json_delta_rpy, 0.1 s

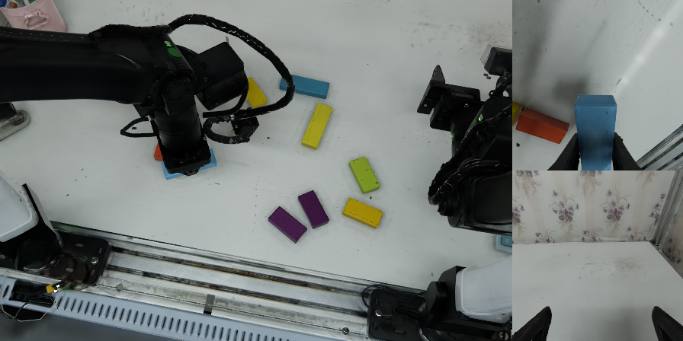R 363 -306 130, 98 -3 -18, -3 -100 0, 91. L 178 108 56, -1 2 -100, -88 -48 0, 27. Camera -131 -61 720, 43 8 -90, 18 -98 0

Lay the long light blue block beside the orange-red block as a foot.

{"left": {"position": {"x": 6.1, "y": -0.7, "z": -3.8}, "rotation": {"roll": -0.1, "pitch": 0.1, "yaw": -4.1}, "grip": 0.17}}
